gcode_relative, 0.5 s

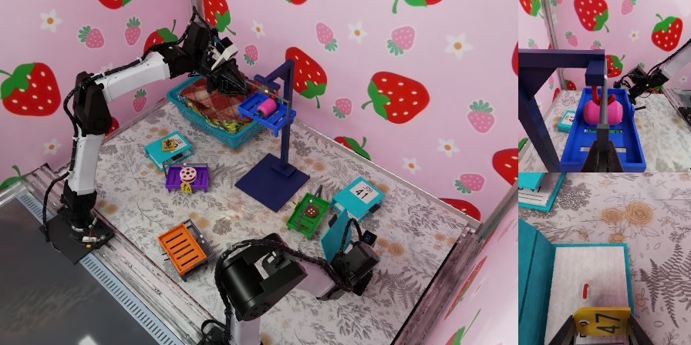R 376 -387 41, 70 3 -72, 5 -100 1, 42. L 445 55 362, 3 -99 -11, -100 -3 1, 8. Camera -173 -534 1025, 49 43 -76, 65 -76 -1

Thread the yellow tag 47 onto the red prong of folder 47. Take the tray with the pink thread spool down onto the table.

T1 G91 G1 X7.1 Y1.8 Z-4.2 A0.0 B0.0 C0.0 S37.7
T2 G91 G1 X0.0 Y0.0 Z0.0 A0.0 B0.0 C0.0 S2.0
